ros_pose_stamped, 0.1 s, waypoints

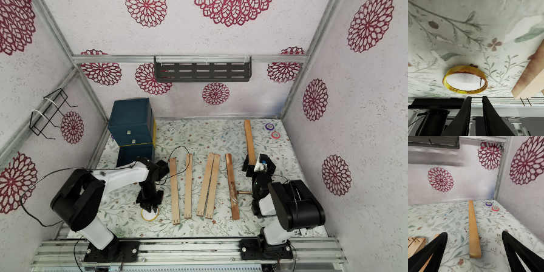R 350 -316 143, 98 -18 -7, -18 -98 1, 93. L 151 165 47, -35 2 -94, -4 -100 -1, 18. Camera -111 -55 872, 64 -1 -77, -1 -100 0
right_pose: {position: {x: 0.3497, y: -0.3156, z: 0.1430}, orientation: {x: 0.730, y: -0.061, z: 0.678, w: 0.065}}
right_gripper: {position: 0.0935}
left_pose: {position: {x: 0.1514, y: 0.1655, z: 0.0467}, orientation: {x: -0.984, y: 0.016, z: 0.177, w: 0.008}}
left_gripper: {position: 0.0179}

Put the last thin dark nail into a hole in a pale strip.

right_pose: {position: {x: 0.3497, y: -0.3155, z: 0.1432}, orientation: {x: 0.729, y: -0.061, z: 0.678, w: 0.065}}
right_gripper: {position: 0.0936}
left_pose: {position: {x: 0.1534, y: 0.1655, z: 0.0367}, orientation: {x: -0.985, y: 0.019, z: 0.172, w: 0.007}}
left_gripper: {position: 0.0180}
